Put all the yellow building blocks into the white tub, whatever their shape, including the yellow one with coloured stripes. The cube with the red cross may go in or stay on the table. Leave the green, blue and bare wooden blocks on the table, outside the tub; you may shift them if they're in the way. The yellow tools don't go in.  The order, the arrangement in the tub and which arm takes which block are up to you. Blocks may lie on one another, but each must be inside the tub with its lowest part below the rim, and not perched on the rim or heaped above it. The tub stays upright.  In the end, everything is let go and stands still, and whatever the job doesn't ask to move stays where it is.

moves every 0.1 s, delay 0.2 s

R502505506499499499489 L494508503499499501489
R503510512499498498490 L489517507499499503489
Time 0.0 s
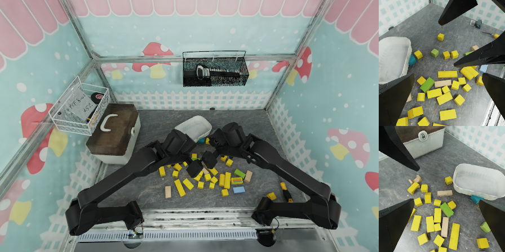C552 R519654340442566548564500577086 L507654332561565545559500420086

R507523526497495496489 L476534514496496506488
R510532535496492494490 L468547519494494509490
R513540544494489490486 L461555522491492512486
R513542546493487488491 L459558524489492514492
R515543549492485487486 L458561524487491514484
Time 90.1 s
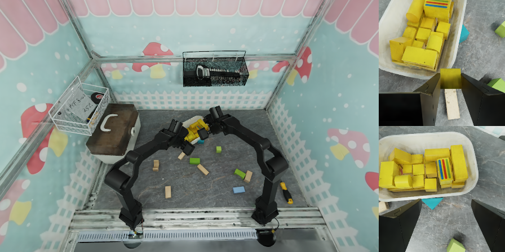C552 R531693390475584548588499548065 L494701379541580545573501432020

R543493445494509498500 L513497554500509500490
R543493445494508499500 L508500538500506500490
R544493444495507499500 L504502525500504500490
R541495448496506499500 L501502511
R538498452496505499500 L500501503
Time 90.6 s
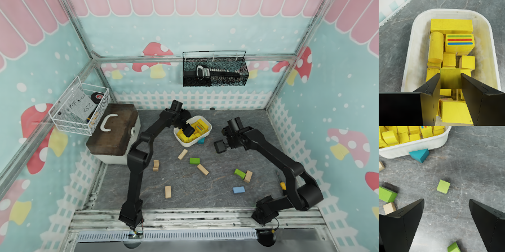C552 R554689362485589543594500534060 L499699405547580537561501421020

R526503467498503499500
R515508480
R505506492
R502502498
hold
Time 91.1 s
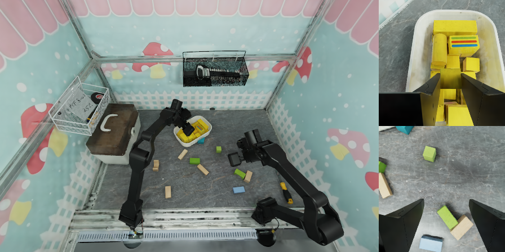C552 R567689345488591540596500527060 L499700406548580537561500420020

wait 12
L500501508
L499503517500501500490
L499517515500502500490
L500532509
L500530504500501500509
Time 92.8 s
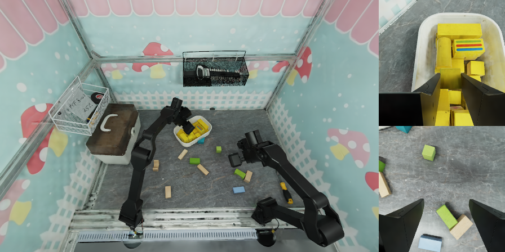C552 R568689345488591540596500528060 L499701410548580537560501420020

L500521502
L500508501500500500514
L500502501500500500510
L500493499500500500505
L500485499
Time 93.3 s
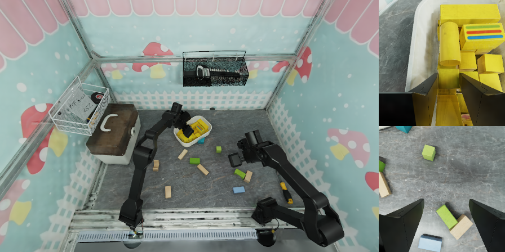C552 R568689345488591540596500528060 L499711412549580536559500419031

L491475485499497501500
L482468472499495501500
L473472455498490502508
L467480446496486503508
L464487441495483504510
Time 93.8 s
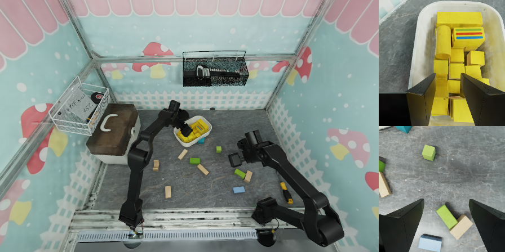C552 R568689345488591540596500528060 L494701404546581537562501422033

L464489441495481504506
L464490440495481504511
L464490440494481503506
L464490440494482503511
L464490440494482502506
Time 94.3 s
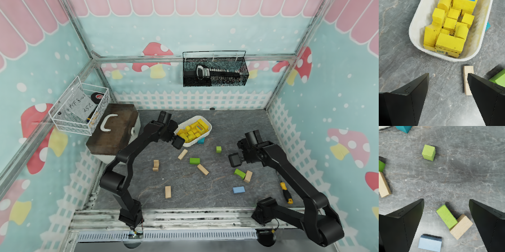C552 R568689345488591540596500528060 L477693374528586542583501444051

L466493443495486502500
L468495446496488502500
L478501463497493501500
L487506479499497500500
L494506492
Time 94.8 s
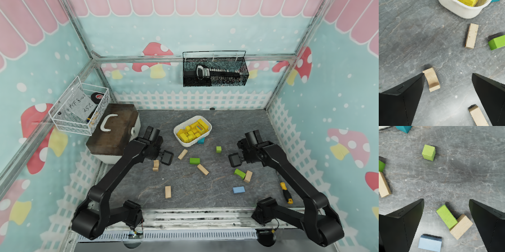C552 R568689345488591540596500528060 L461688346514590540594501466060

L498502497
hold
hold
hold
hold
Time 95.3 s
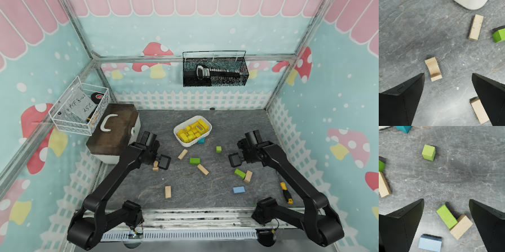C552 R568689345488591540596500528060 L458690342513591540595500468060

hold
hold
hold
hold
hold
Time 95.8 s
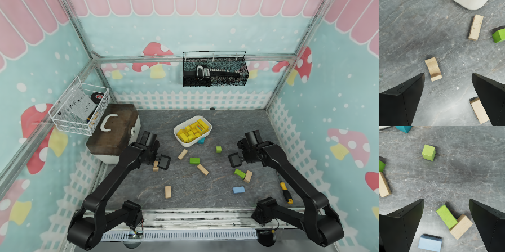C552 R568689345488591540596500528060 L458689342513591540595500468060

hold
hold
hold
hold
hold
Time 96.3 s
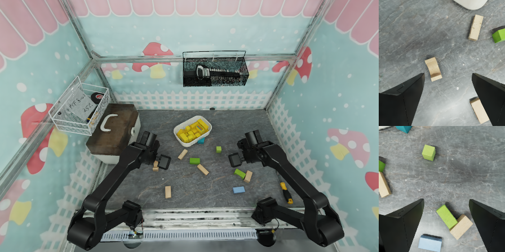C552 R568689345488591540596500528060 L458689342513591540595500468060

done
